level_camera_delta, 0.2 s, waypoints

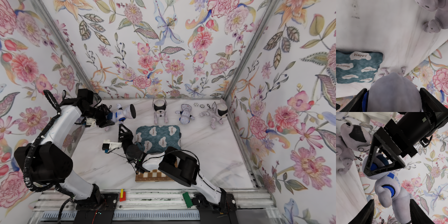R -263 589 372, -48 -21 85, 34 -94 -4, 54. L -347 599 450, 31 87 37, -42 -22 88, 77. Camera 796, 0 77 64, 100 0 0

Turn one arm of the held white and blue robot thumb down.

R492508522498500496494 L501500500499501500460
